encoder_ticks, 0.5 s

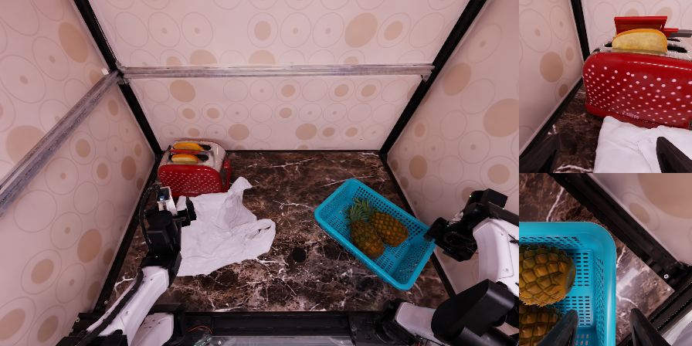R joints -35 74 63 -64 3 9, 199 -478 153, 17 -20 -96, -75 -66 1, 47. L joints 1 59 19 26 -15 0, 338 352 172, 93 27 -26, 26 -96 -6, 89. Camera -53 64 796, 64 0 -77, -1 -100 0
1649,2889,2767,1324,2078,2145,47,2061,2723,2259,2343,1882,2047,89

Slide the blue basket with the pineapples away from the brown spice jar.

1646,2892,2762,1320,2072,2144,46,2061,2723,2259,2343,1882,2047,89
